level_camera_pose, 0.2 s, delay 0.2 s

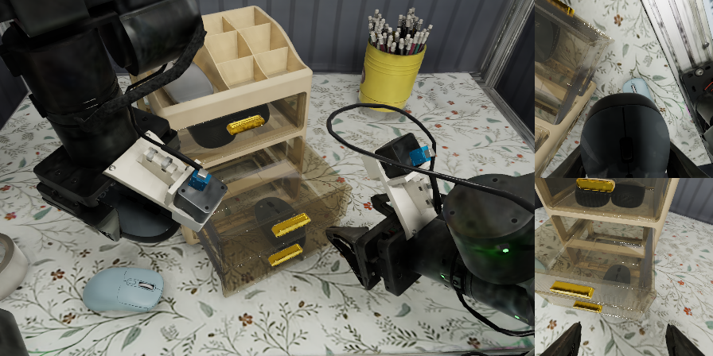R 113 348 283, -55 43 72, 78 -3 62, 72. L -135 296 257, 3 100 8, -48 8 -87, 62. Camera 497, 1 70 71, 100 -1 0
R528587321445543572578497562072 L466574314503600508452508413062

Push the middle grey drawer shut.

R517585317452530582587503550072 L467574314504600508452509413051
